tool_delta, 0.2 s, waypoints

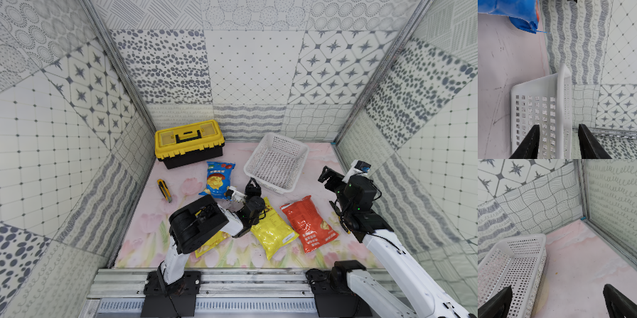R 392 566 381, 22 32 92, 90 29 -32, 93. L 62 692 412, 6 16 98, 10 -98 16, 42. Camera 799, 0 78 63, 100 0 0

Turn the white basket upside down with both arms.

L499502529500500500499
